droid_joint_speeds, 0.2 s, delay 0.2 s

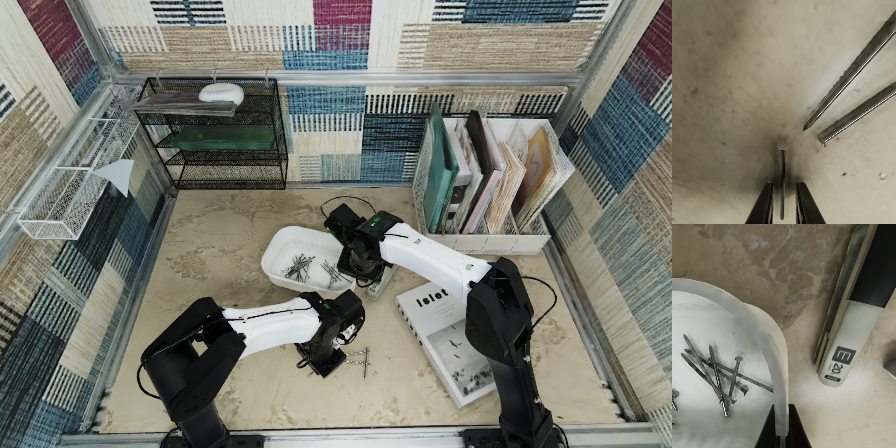R joints 43 122 107 -61 10 63, 362 -4 99, 27 4 -96, -34 -93 -13, 5. L joints -51 98 56 -48 -1 -1, 173 90 15, -2 1 -100, -76 -65 1, 16. Camera -112 62 886, 62 -2 -78, -2 -100 0

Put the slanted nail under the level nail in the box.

[0.00, 0.00, 0.00, 0.00, 0.00, 0.00, 1.00, -0.01, 0.02, 0.00, 0.00, -0.02, 0.02, 1.00]
